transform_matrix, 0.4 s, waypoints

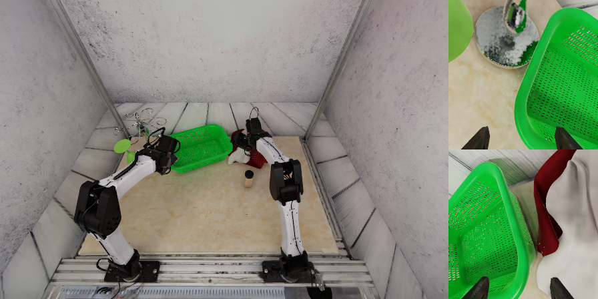R 578 -120 137, 55 46 -70, -1 -83 -56, 59. L 433 232 152, 57 24 -78, 69 -65 30, 58. Camera -139 -59 888, 67 1 -75, 0 -100 -1
right matrix: 0.833 -0.015 0.553 0.578 -0.320 -0.829 0.459 -0.120 0.452 -0.559 -0.695 0.137; gripper: 0.059
left matrix: 0.439 0.694 0.570 0.433 0.717 -0.653 0.243 0.232 0.541 0.302 -0.785 0.152; gripper: 0.058

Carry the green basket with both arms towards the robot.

right matrix: 0.837 -0.009 0.547 0.580 -0.317 -0.823 0.471 -0.114 0.446 -0.568 -0.692 0.137; gripper: 0.058
left matrix: 0.440 0.699 0.564 0.433 0.718 -0.651 0.247 0.231 0.540 0.296 -0.788 0.153
